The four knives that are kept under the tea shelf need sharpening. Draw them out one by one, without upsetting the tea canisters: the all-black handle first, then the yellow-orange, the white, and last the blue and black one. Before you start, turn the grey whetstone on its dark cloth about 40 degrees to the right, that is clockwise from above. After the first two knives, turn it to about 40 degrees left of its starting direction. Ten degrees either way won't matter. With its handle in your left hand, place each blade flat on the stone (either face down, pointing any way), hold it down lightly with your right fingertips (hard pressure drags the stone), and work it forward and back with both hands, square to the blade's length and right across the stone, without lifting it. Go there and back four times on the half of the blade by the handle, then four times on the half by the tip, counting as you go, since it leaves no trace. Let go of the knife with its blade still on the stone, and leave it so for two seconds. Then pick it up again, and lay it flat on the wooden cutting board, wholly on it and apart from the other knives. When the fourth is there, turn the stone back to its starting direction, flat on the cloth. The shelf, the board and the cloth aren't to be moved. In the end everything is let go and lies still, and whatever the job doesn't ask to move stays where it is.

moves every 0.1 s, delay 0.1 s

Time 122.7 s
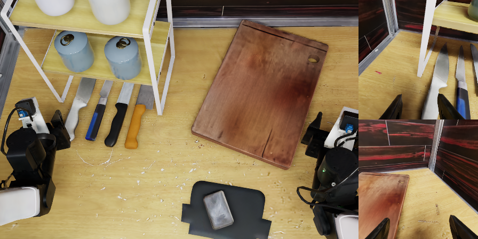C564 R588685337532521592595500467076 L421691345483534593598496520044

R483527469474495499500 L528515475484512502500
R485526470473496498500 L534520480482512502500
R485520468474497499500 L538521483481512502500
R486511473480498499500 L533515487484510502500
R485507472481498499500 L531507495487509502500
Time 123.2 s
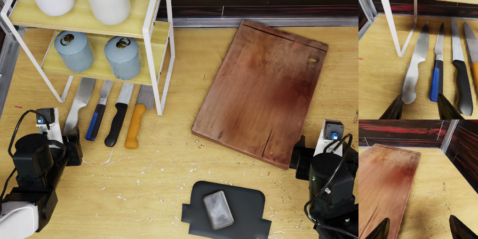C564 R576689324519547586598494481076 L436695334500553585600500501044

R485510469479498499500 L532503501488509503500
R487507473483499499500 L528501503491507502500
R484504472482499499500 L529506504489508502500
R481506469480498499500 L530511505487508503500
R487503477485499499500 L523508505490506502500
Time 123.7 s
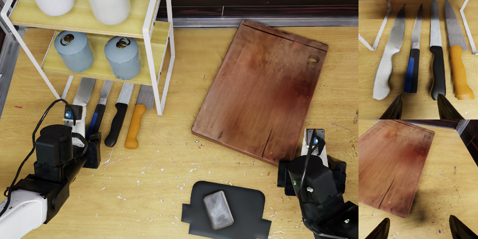C564 R567692314513566574599490492076 L448698334509565576599502487044

R485505476484499499500 L521505506492505501500
R481508473481498499500 L518505505492504501500
R481504479485498500500 L515502506494503500500
R478503479484498501500 L510499505497501500500
R476505477482497501500 L503497503
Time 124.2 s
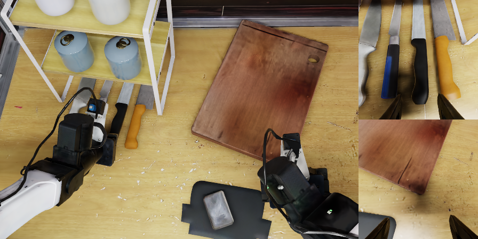C564 R559694306510579560599488499076 L455701335512572568598503480044

R479504481485497500500 L502496503
R476505480483497501500 L501495504
R473506478481496501500 L502495504
R478504483485497501500 L502495504
R474505483484496501500 L501497503
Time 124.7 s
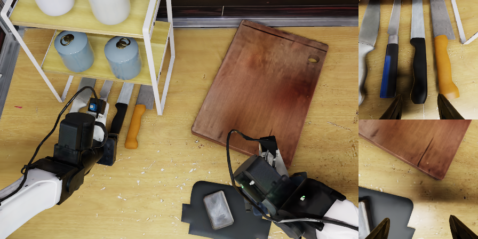C564 R548696300506590544599490508076 L455700335512572568598502480044

R472506481481496500500 L499499502
R476504485484496500500
R473505484483495500500
R474506483483495500500
R476505485484496500500
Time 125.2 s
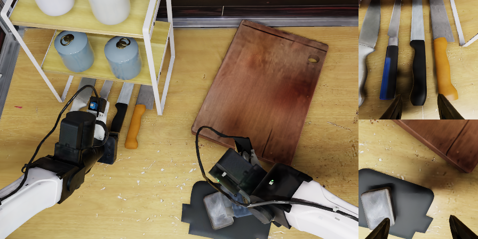C564 R536698295502597524598494516076 L455700335512572568598502480044

R478505486485496500500
R482503487487496500500
R482503488487496499500
R485503489489496499500
R490501490491497499500
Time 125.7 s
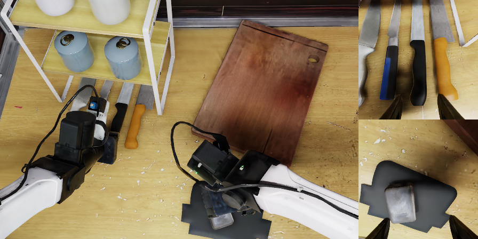C564 R528700293499599510598499520076 L455700335512572568598502480044

R494500491493497498500
R494500491493496498500
R493500492493496498500
R493501492493496498500
R493501492493496498500
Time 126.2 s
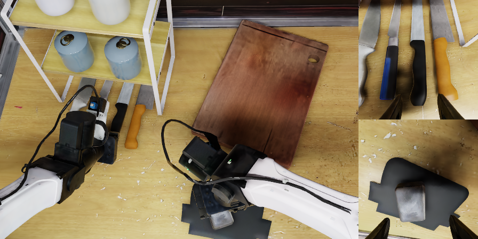C564 R524701291498600503598501522076 L455700335512572568598502480044

R495500493494496498500
R498499493495496498500
R500498494497497497500
R502498494497497497500
R502498495498498497500
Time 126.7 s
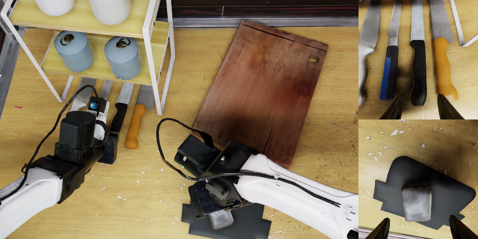C564 R522702291497600499597503523076 L455700335512572568598502480044

R502498495498498497500
R502499496498498498500
R502500497
R502500498
hold
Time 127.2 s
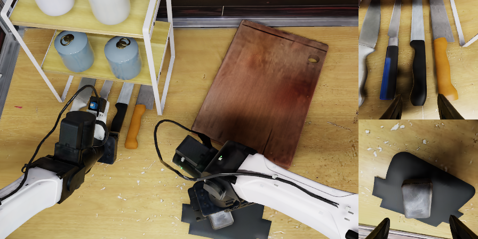C564 R523701289499600497597501525076 L455700335512572568598502480044

hold
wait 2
R498510500
R498517500
R497523499
R499519499
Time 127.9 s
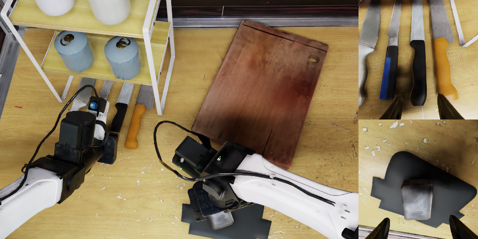C564 R522704289500600496597501525076 L455700335512572568598502480043

R498517499
R498514500
R499515500
R500515499
R500515499
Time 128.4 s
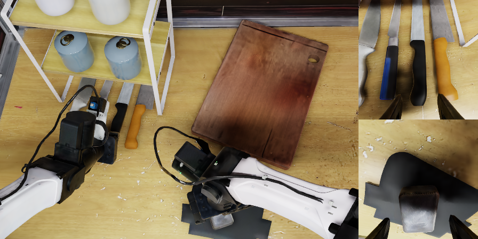C564 R522708289500600497597501526076 L455700335512572568598502480043

R500514499
R500514499
R501512499
R501509499
R501506499
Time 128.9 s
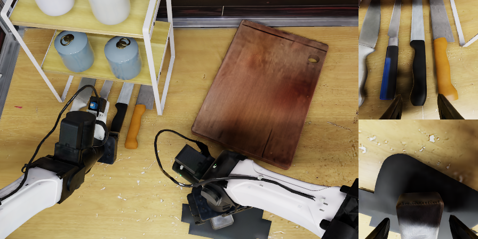C564 R522712289500600497597501526076 L455700335512572568598502480043

R501505499
R502505498
R502505498
R502504498
R500502499
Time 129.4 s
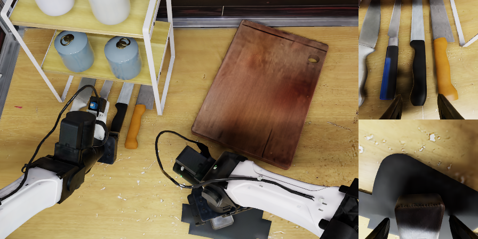C564 R522713289500600497597501526076 L455700335512572568598502480043

hold
hold
hold
hold
hold
R501500500500500500460
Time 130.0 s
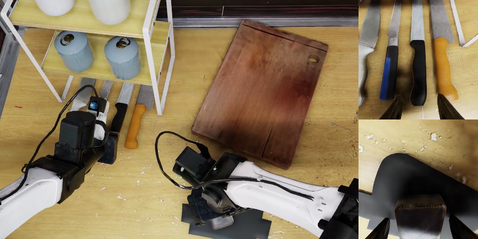C564 R522713289499600497597502526076 L455700335512572568598502480043

R501500500500500501460
R501500500500500501460
R501500500500500500460
R501500500500500500460
R501500500500500500460
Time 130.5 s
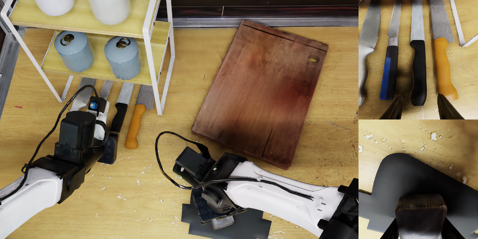C564 R522713289499600497597502526050 L455700335512572568598502480043

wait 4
R501497500
R501493500
R501491500
R501489500
R501490500500507500490
R500490500500513500490
R500490500500526501490
R500490501500536501490
R500490501500543501490
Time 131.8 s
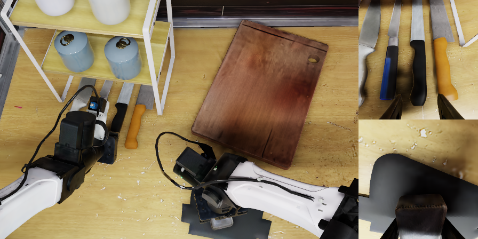C564 R522713288499600497599502512050 L455700335512572568598502480043

R500490502500546501490
R499490502500542501490
R499490502501537501490
R499493502501525500490
R499496502501515501490
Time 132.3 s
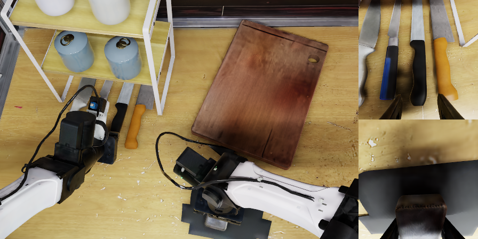C564 R519713287498600497593501463050 L455700335512572568598502480043

R499499503501508501490
R499500502501505501490
R499500502501503500490
hold
R500500502
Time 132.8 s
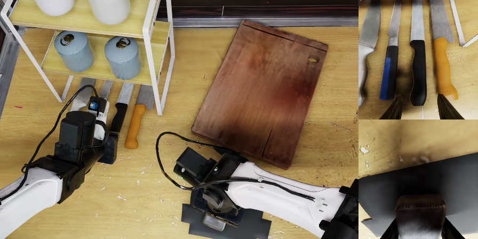C564 R519713287497600498591502458050 L455700335512572568598502480043

R500500502
R500500502
hold
hold
hold
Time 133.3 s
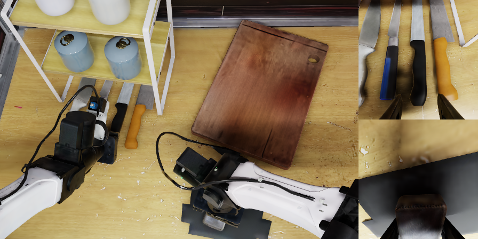C564 R519713288497600498590502457050 L455700335512572568598502480043

R500500501500500500527 L503506513
R500499501500500500527 L505513526
R500499501500500500523 L506513529
L505519526503499499500
L503523524505499499500
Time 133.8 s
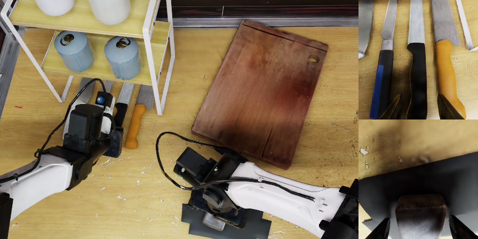C564 R519713288497600498590502457075 L457705341511574566598503480043

L502524520504499499500
R500491501 L500513514504499499500
R500483501 L500499510504499499500
R501468501 L498499503
R502456502 L497500501
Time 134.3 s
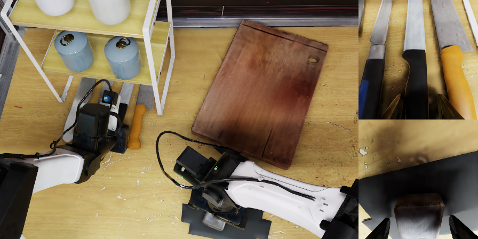C564 R519712288498600497590501457075 L459712347512572569598503481043

R503458501 L497500501
R507459499502496502500 L498500501
R510465498503493502500 L498501501
R511468498503491502500
R509470501504491503500
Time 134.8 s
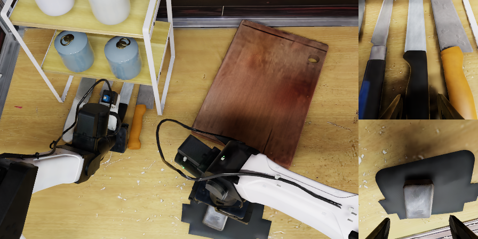C564 R520700288496600498591503458075 L458712347512571569598503481043

R506474502504492503500
R506478502504492503500
R506481502504492503500
R506481503505491504500
R506482503505491504500
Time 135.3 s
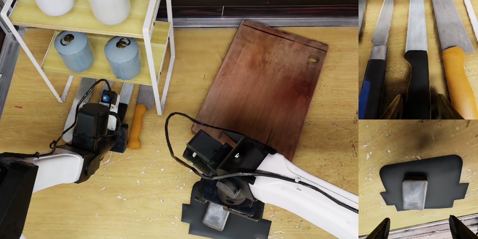C564 R523694289494600500593506464075 L458712347511571569598503481043

R506484502505491504500
R507487501504491503500
R506490500503493502500
R504493499502495501500
R503494498502496501500
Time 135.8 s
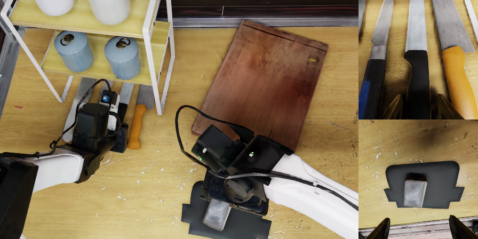C564 R524691290490599503595510471075 L458712347511571569598503481043

R503495498502497501500
R503495498502497501500
R502494499502497501500
R501494500502498501500
R501496500
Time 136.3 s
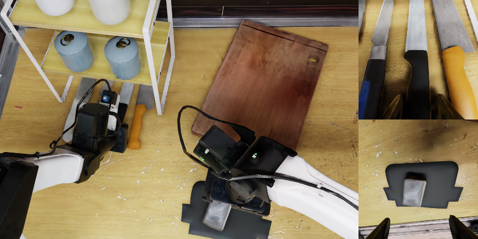C564 R525690289489599504596511473075 L458712347511571569598503481043

hold
hold
hold
hold
R502496502502497502460 L500500500500500500460
R504492504503493503460 L500500500500500500460
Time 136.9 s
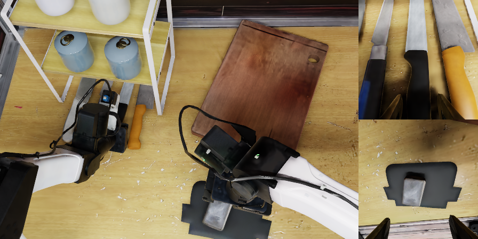C564 R525689290489599505596511474056 L458712347511571569598503482028

R508486507506488506460 L500500499500500500473
R510482510508484507464 L500500499500500500473
R507483511509480508474 L495492492500502500473
R501485512509477509500 L491485484499504500490
R490498509508477509500 L484477474498507500490
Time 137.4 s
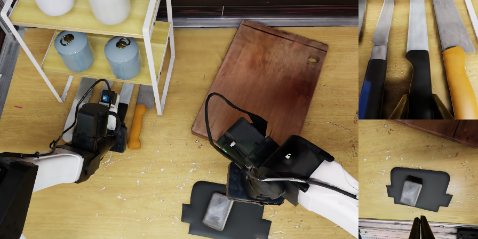C564 R531682293481597513598520492000 L457712346512572569598502481028

R481509506508477510500 L481470467498508501490
R476514503507480509500 L484470469499509501490
R473512504507482510500 L486472469500511501490
R471508505508483512500 L486476466499512501490
R470508505509482513500 L483479462497512501490
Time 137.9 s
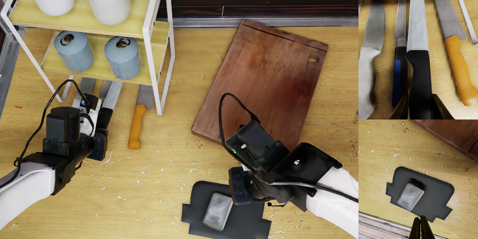C564 R530688295474596514596524512000 L448702337515573567597502476028

R475504504507486511500 L491485471498511500490
R476501504507486511500 L491486470498512500490
R476499504508486512500 L490487466497513500490
R477502502508484512500 L485483461498513500490
R480500502506487510500 L492485469499512500490
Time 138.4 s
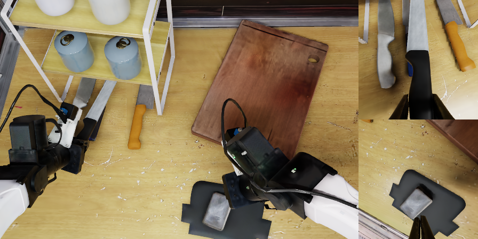C564 R526693296464592516590530531000 L437694326519575563595503468028

R482496503507487511500 L495487468499514499490
R484494504508486511500 L493489466498515499490
R487495502508484512500 L487483462499515499490
R487494503506487510500 L494481472501514499490
R487494503506486511500 L498479473502517499490
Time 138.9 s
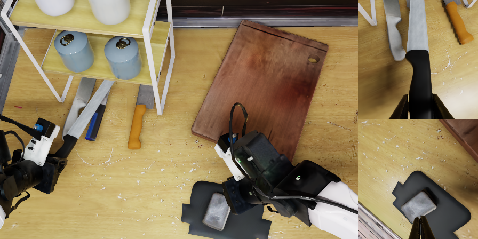C564 R524694296456588516583533546000 L427691313522579558593502462028

R486493502507485511500 L498480469502518498490
R488494501508483512500 L492480462501517498490
R488493501506486511500 L500482471502516498490
R487493502507485512500 L505483469502518497490
R486493502508483512500 L506485465502520496490
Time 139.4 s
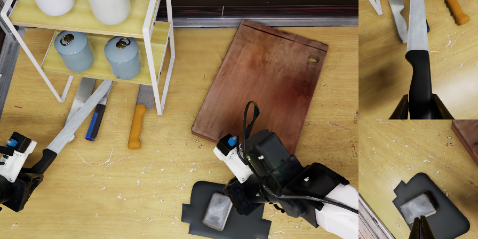C564 R524694297448584514573535559000 L419687303526581553587503452028

R487493501508483512500 L503485464501518495490
R487492500509480514500 L509487466502521495490
R486491500511477515500 L517489467503525494490
R487491499512474516500 L530494475504526492490
R486490499513473517500 L540498485506527490490
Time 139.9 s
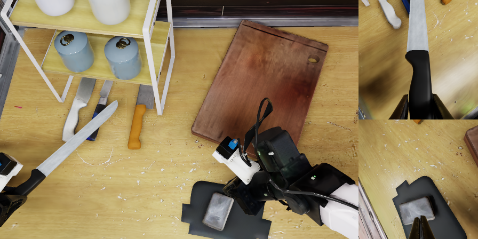C564 R524694298439578510557535575000 L413686291534583545578503437028

R486490498512473517500 L552501498507525489490
R486492497511474516500 L560505505507523486490
R486494496509477514500 L556505506505517485490
R488495496508479513500 L552502510505513487490
R489495496507480513500 L551500513505510487490
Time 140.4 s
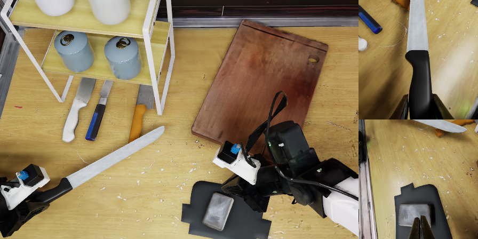C564 R522693299429570503534530589000 L425690291549579536556502417028

R490495496507480513500 L555501515504510487490
R490494496505484511500 L542498509502504487490
R490492497506484511500 L541497509501503488490
R490491497506484512500 L544497509501503488490
R491491498505483512500 L554498509501507488490
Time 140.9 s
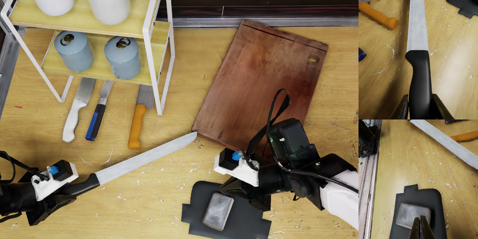C564 R521694299424565495514524596000 L441694297558576529542503409028

R492491498504486511500 L542496505500504488490
R492490498504485511500 L541495505499503489490
R492490497504484512500 L543495505499504490490
R492491498505483512500 L553497502498508491490
R493491497503486511500 L538498500497505492490
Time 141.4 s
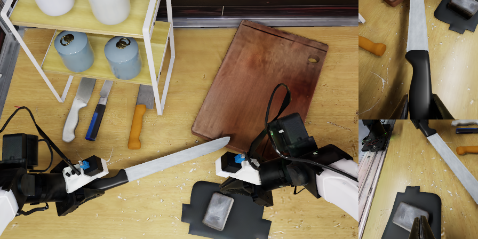C564 R521694300421561487498517598000 L457694300565573523531502405028

R493491495503486511500 L535499498497503493490
R493491495503486512500 L537500496498503495490
R493492496503485512500 L546500493498507495490
R494492496502486512500 L544500490498507496490
R494491496501488511500 L536500491498504496490
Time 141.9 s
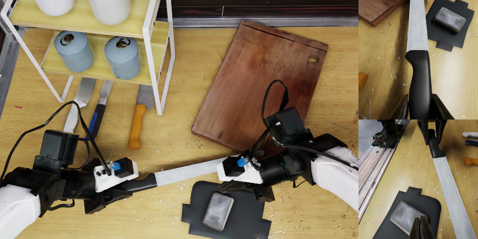C564 R520694300420557480483510598000 L470695298568572516523500403028

R495491496500490510500 L530498491499503497490
R495492496499492509500 L525499491499502497490
R495493497498494508500 L517500493499501497490
R495493497497496508500 L513500492499501497490
R495493498496497507500 L511500490499501497490
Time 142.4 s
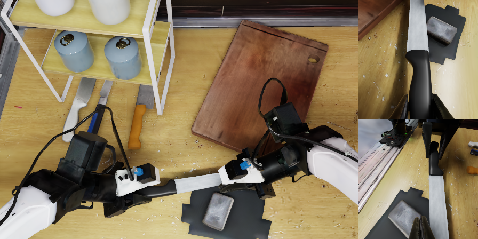C564 R519693300420555475472503596000 L480696296569572512518499402028

R494493498495498507500 L511500488499502498490
R494493499495499506500 L510500488499503498490
R495494499496500505500 L510499489500503497490
R497494499497500504500 L510498489500503497490
R498496500498500503500 L510499488500503497490
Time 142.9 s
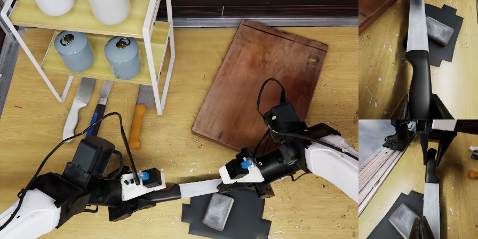C564 R518692299418551473471504596000 L482697293568572510516498401028

R499498500 L508497491500502497490
L506496493501501497490
L504495495501501497490
L504495495501501496490
L504495495501502496490
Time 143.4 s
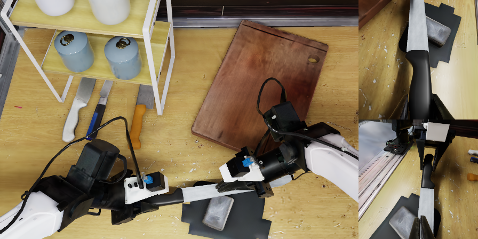C564 R518691299417549472471505595000 L483698292568573509516498401028

L504495495501502496490
L504494496501502496490
L504494496500502497490
L504496497500502497490
L503498497
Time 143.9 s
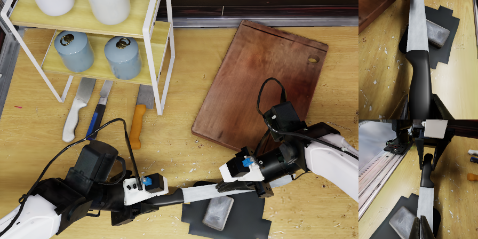C564 R518691299417549472471505595000 L483697291570571510515499401028

L502499498
hold
hold
hold
hold
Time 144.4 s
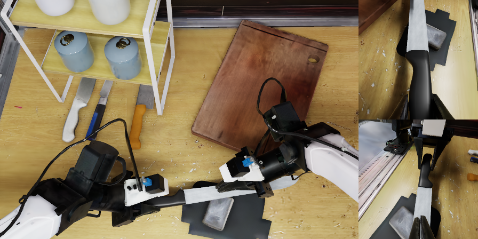C564 R518691299417549472471505595000 L484696291571570509514498401028

R497514500 L501511499
R494525500 L502520498
R494526500 L502520498
R494526501 L502520501
R493521502 L502515505
R494521502 L502514506
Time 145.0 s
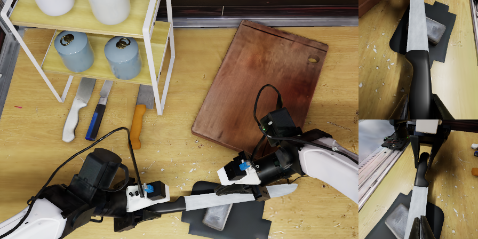C564 R517698299417549472471506596000 L484702289571570507513497401028

R495517501 L501512504
R496514501 L501509504
R496513500 L500506504
R497514499 L499506504
R497514498 L499507503
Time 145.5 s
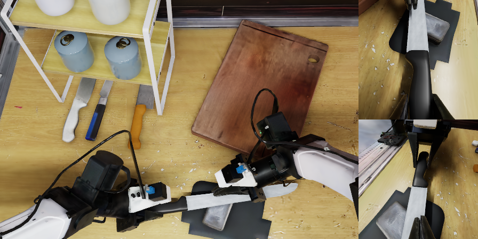C564 R516704300417549473472505596000 L485705289572569509513498401028

R497511499 L498507502
R497510498 L498507501
R498511498 L498506501
R498511497 L498506501
R499509497 L498506501
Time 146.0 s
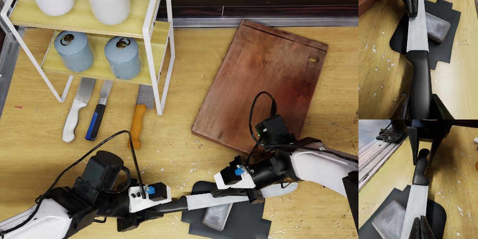C564 R516707300417549473472505596000 L485706290572569509513499401028

R499506498 L498505501
R498505498 L498503501
R498505498 L498502502
R499504498 L498501502
R499504497 L499501502
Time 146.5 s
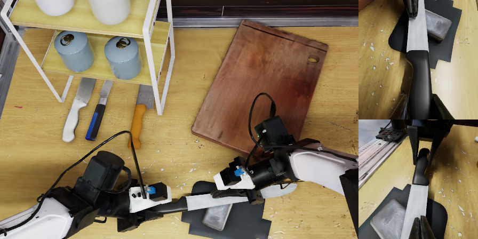C564 R515708300417549473471505596000 L485707290571570508513498401028

R500503498
R500502499
hold
hold
hold
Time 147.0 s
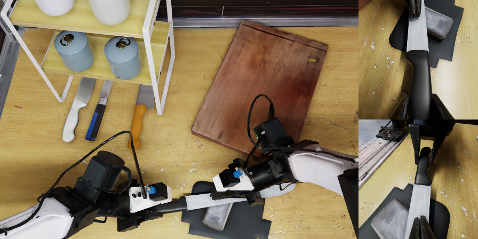C564 R515709299418549472471506596000 L485707290571570509514498401028

hold
R504504496501498497500 L501499498
R507508492502496495500 L503498497500502499490
R511505478502490496500 L506498489500507498490
R514502464501484499500 L509497481500512498490
R513500465500484500500 L509497481500512497490
R515500459500481498500 L511496475500515496490
